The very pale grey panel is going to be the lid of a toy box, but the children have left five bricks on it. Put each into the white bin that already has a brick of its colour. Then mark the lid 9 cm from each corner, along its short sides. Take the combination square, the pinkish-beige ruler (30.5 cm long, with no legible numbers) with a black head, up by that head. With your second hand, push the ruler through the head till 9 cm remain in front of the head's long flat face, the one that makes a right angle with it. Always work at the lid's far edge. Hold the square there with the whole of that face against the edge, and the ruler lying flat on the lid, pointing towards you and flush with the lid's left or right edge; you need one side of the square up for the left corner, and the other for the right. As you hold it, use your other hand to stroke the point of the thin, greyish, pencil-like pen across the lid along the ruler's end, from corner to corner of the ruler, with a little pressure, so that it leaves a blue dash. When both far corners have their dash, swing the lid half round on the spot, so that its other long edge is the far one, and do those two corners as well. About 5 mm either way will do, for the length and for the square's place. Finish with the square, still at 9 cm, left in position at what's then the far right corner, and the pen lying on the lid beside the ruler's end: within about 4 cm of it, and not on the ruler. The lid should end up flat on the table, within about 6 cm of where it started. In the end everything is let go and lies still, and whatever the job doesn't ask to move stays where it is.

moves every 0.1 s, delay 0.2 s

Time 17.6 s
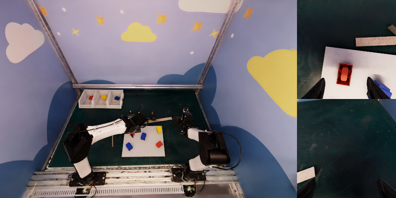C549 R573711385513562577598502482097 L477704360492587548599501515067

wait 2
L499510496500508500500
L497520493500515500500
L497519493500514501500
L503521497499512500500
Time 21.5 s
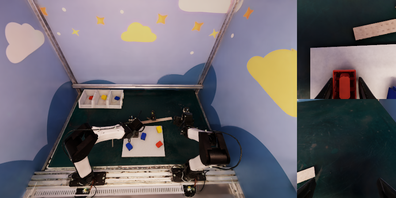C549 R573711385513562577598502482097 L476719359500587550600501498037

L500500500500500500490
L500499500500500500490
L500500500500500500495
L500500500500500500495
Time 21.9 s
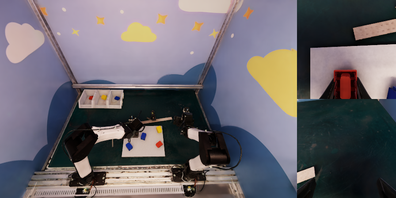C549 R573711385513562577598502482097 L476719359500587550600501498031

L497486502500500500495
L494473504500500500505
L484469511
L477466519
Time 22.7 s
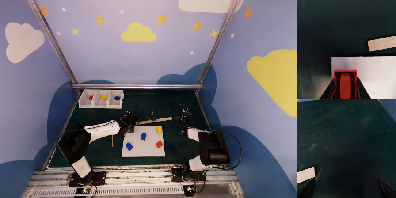C549 R573711385513562577598502482097 L466711367498587549600502501031

L471485524504504499500
L472483525505504498500
L472482526505504498500
L473480527506504497500
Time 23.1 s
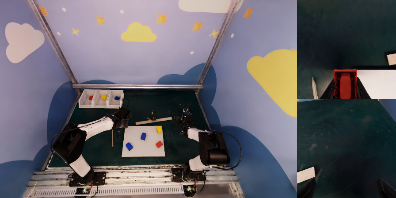C549 R573711385513562577598502482097 L455710373496587549600503502031

L474479528506504497500
L476476530507505497500
L477474533508505497500
L477474535509505497500
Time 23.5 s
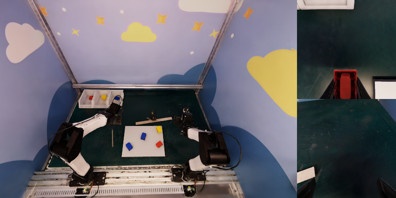C549 R573711385513562577598502482097 L442709380496587548600503502031

L476476535509504498500
L475480535508504499500
L475482535507504499500
L475483535507504499500
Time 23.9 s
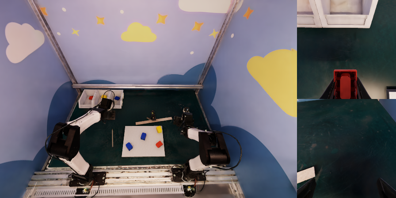C549 R573711385513562577598502482097 L431705388497585552600502502031

L474482535507504499500
L474481535507504499500
L473481535507504499500
L473481534506504499500
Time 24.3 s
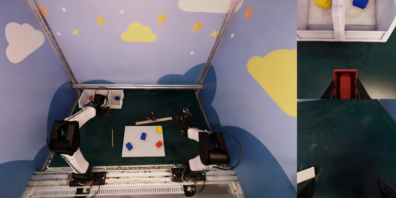C549 R573711385513562577598502482097 L420703396497584554600502502031

L473483533506504499500
L473484531505504499500
L473484530505504499500
L472484530504504499500
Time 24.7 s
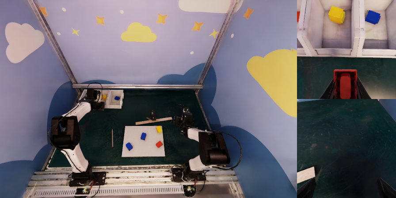C549 R573711385513562577598502482097 L409700406497582557600502502031

L472484530505504499500
L472484529505504499500
L472485528504503499500
L473485529504503499500
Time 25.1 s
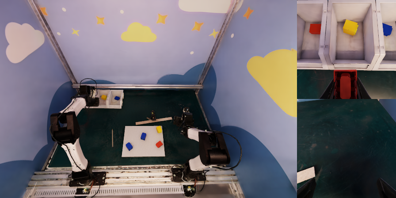C549 R573711385513562577598502482097 L399698413498581559600501502031

L473485529504503499500
L472486528504504499500
L472486527504503499500
L472486526504503499500
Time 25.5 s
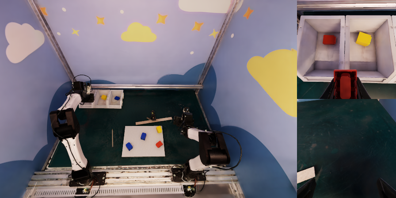C549 R573711385513562577598502482097 L388695421497580560600501502031

L483489518503503499500
L487494516503504499500
L489497515502504499500
L487498518503503499500
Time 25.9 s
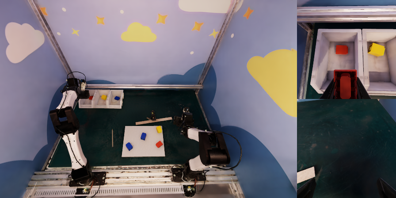C549 R573711385513562577598502482097 L377694428497579562600502502031

L491497514503502499500
L496501508502502499500
L500501506503502499500
L502501507504503499500
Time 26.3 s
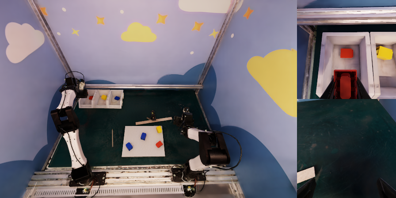C549 R573711385513562577598502482097 L373696432498579562600501502031

L501502508504502499500
L501505508504502499500
L500506508504502499500
L499508508504502499500
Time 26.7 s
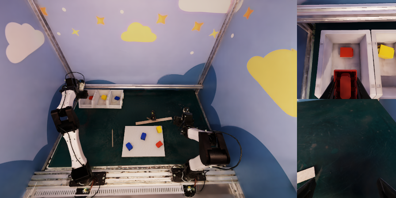C549 R573711385513562577598502482097 L373698432499579561600501501031

L499507509504502500500
L499503509504501500500
L500500508504501500500
L501498507505501500500
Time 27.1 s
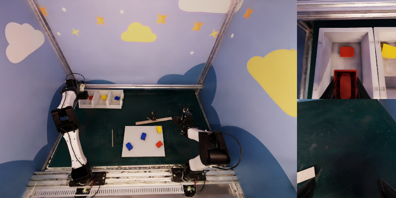C549 R573711385513562577598502482097 L372701432499579561600501501031

L501497507505501500500
L501496507504501500500
L500490508505501500500
L501490508505501500500
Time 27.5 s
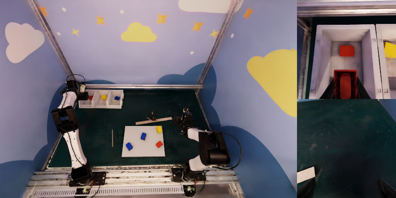C549 R573711385513562577598502482097 L372703432499580561600501501031

L501491507504501500500
L500493505503501500500
L500494503
L500495502
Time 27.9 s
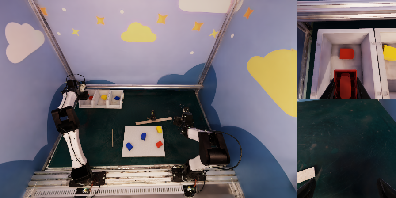C549 R573711385513562577598502482097 L373701433500578563600501500031

L500497501
hold
hold
hold
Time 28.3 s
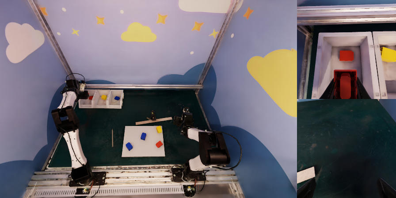C549 R573711385513562577598502482097 L373700434500577564600501499031

L500514499
L499525499
L500527498
L500531497
L500528499
L500530499
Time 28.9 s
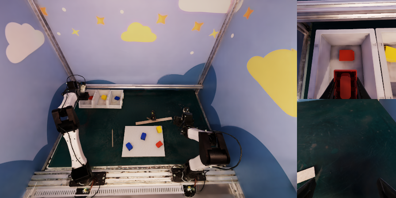C549 R573711385513562577598502482097 L373704434500576564600501499031

L500531498
L500531497
L501527497
L501525496
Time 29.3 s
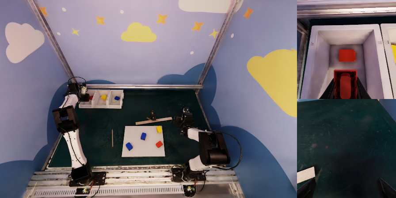C549 R573711385513562577598502482097 L372709435499576565600501499031

L501524496
L501524495
L501526495497500499500
L501523495497500499500
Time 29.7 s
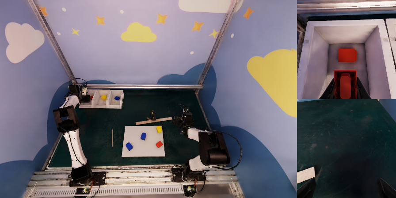C549 R573711385513562577598502482097 L372712435499575566600502499031

L502520495497500499500
L502518494497500499500
L502517494497500499514
L502516494497500499512
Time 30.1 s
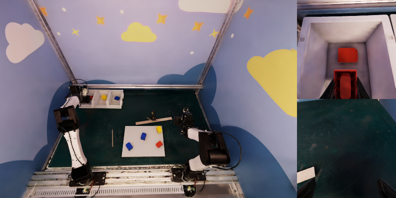C549 R573711385513562577598502482097 L372714435499575566600502499031

L502516494497500499508
L502514494497500499500
L501510496
L500505498
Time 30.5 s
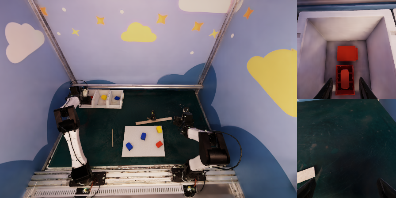C549 R573711385513562577598502482097 L372716434499576565600501499043

hold
hold
hold
hold
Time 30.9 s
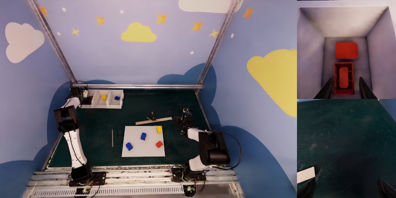C549 R573711385513562577598502482097 L372718434500577564600501499043

L500486499
L500472499
L500458499
L499443501
L499434501
L500432498
L505433492
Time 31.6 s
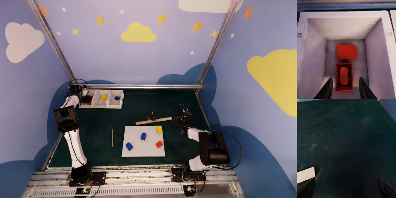C549 R573711385513562577598502482097 L372712434500577563600500499043

L509434488499500500500
L520445479498501500524
L530450474498502501524
L539461469498502501513
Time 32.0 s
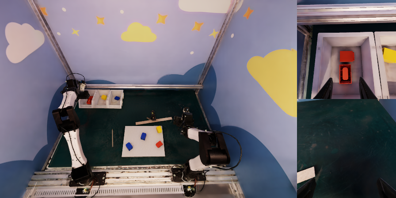C549 R573711385513562577598502482097 L373699434501578563600500499053

L543470469499502502500
L543477471499502502500
L538479475501501502500
L534478478502500503500
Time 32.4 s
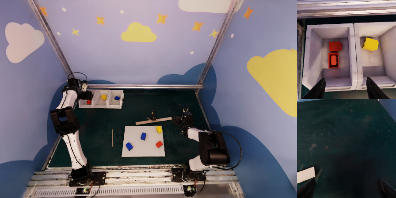C549 R573711385513562577598502482097 L383695425504581558600499495066

L534476478503499503500
L533475478503499503500
L534476478504499503500
L534477478503499503500
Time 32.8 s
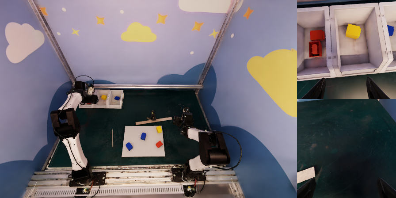C549 R573711385513562577598502482097 L397697416506584553600498491066

L534480477503499503500
L533481478502499503500
L533482476502499502500
L533482477502499502500
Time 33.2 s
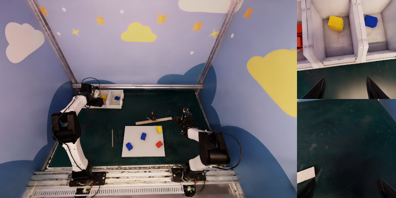C549 R573711385513562577598502482097 L408697409507585552599499488066

L532483475502498502500
L533484476502498502500
L532485475501498502500
L532486475501498502500
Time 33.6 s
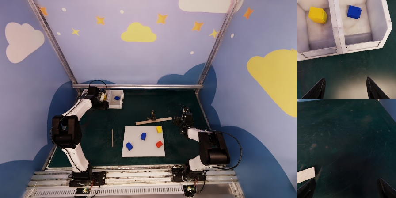C549 R573711385513562577598502482097 L422697400508587549599500485066

L531487475501498502500
L531488473500498502500
L531489473
L530489472500497502500
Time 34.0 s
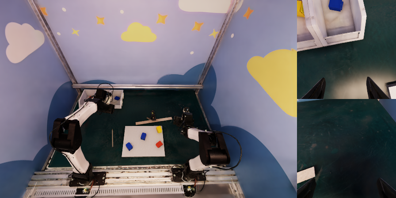C549 R573711385513562577598502482097 L433698394509588547598500481066

L529491471499497502500
L529491471499497502500
L528492470498497502500
L527493469498497502500
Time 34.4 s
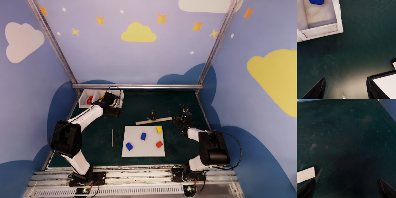C549 R573711385513562577598502482097 L447698386510589545598500478066

L527493469498497502500
L526493469498497502500
L526493469498497503500
L525494469498497503500
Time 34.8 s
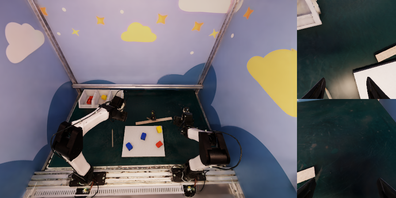C549 R573711385513562577598502482097 L460700378512590542597499475066

L525494469498497503500
L525494470498497503500
L525495472498496503500
L526495474498496503500
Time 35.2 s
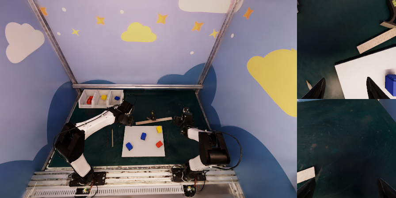C549 R573711385513562577598502482097 L470700370513591539596499472066

L527495476498496503500
L527497476498497504500
L526498476498497504500
L515497484499496504500
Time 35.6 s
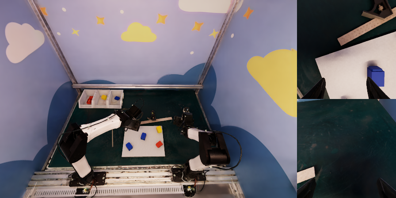C549 R573711385513562577598502482097 L483701360514592536595497470066

L512496486499496504500
L510495487499496504500
L511495488500496504500
L508495489500497504500
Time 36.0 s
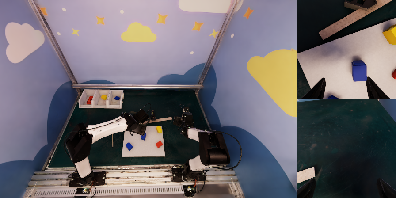C549 R573711385513562577598502482097 L490702355514593533595497469066

L504499491500497504500
L500500494500497504500
L499501495501497504500
L500501496501497504500
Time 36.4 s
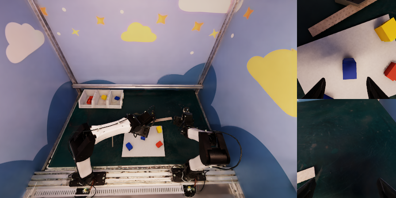C549 R573711385513562577598502482097 L496704351514594531595496468066

L500501497501498504500
L501501497502498504500
L502500497502498503500
L501497498503498502500
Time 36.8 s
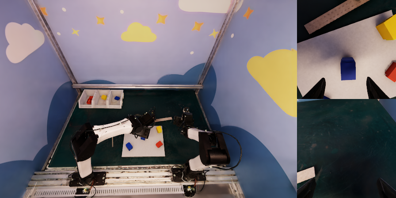C549 R573711385513562577598502482097 L496706350512595530595497469066

L500496500503498502500
L497495501503498503500
L496496501502497503500
L495496501502497503500
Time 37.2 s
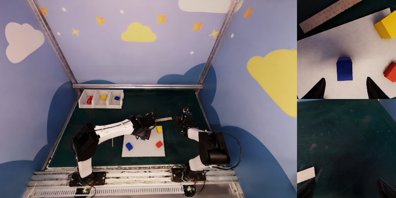C549 R573711385513562577598502482097 L498706350513594530595497469066

L496496501502498503500
L496496500502498503500
L497496500501499503500
L497497500
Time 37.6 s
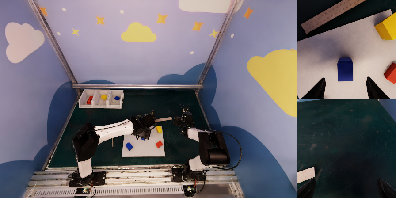C549 R573711385513562577598502482097 L497706350512594532595498470066

L498499500
L498501499
hold
hold
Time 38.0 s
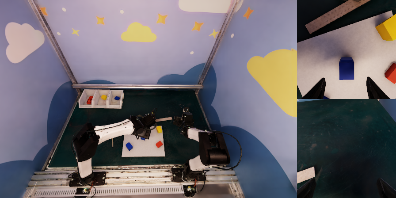C549 R573711385513562577598502482097 L497705350510594532596500471066

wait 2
L502509501
L503517502500501500500
L504519503
L502521503
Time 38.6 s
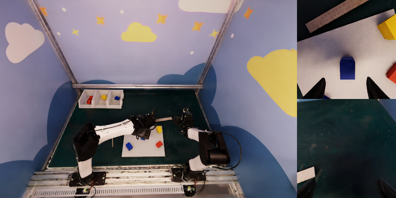C549 R573711385513562577598502482097 L497707350509594532596501471066

L501519502
L501517502
L501516501
L500512501
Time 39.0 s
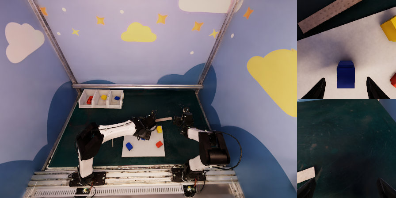C549 R573711385513562577598502482097 L498711351509594532596501471066

L500512500
L500512500
L499514500
L498515500
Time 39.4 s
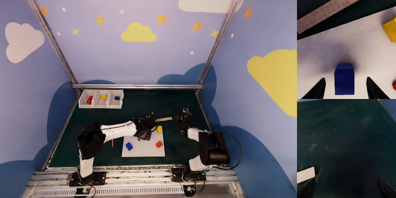C549 R573711385513562577598502482097 L498714351510594532596500471066

L498512500
L499508500
L499506499
L498506499
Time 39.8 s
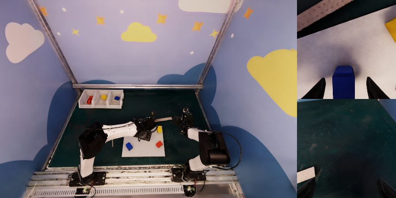C549 R573711385513562577598502482097 L498716351509594532596500471066

L498506499
L498506499
L498505499
L499503499
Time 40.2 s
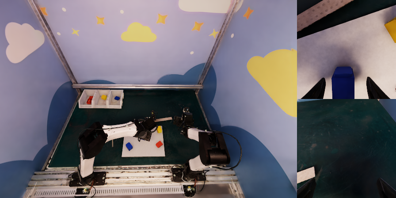C549 R573711385513562577598502482097 L498716351510594532596500470066

hold
hold
hold
hold
